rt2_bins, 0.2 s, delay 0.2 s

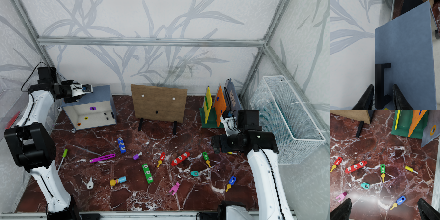R 248 -302 239, 51 10 -86, 18 -98 -1, 93. L 537 346 242, 69 -38 -62, -71 -14 -69, 29. Camera -151 -43 902, 65 -2 -76, -1 -100 2

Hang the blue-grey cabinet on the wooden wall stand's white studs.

0 128 128 128 128 128 128 0 131 126 126 128 127 128 179
